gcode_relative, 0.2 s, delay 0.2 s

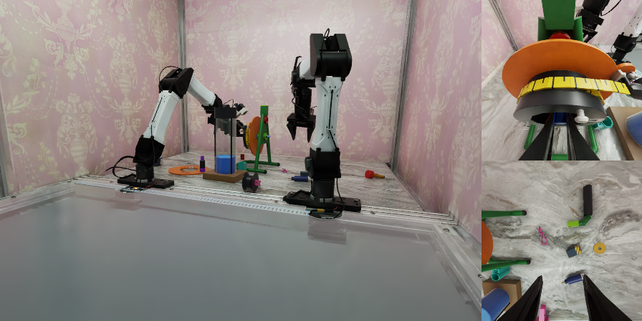R 319 -193 154, 32 4 -95, -13 -99 -9, 56. L 397 56 153, -7 -93 -36, -100 8 -1, 16. Camera -796 -343 273, 92 33 -19, 34 -94 0

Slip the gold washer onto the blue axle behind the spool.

T1 G91 G1 X0.0 Y-17.6 Z-12.9 A-0.4 B0.9 C0.5 S56.4
T2 G91 G1 X0.0 Y0.0 Z0.0 A0.0 B0.0 C0.0 S0.0
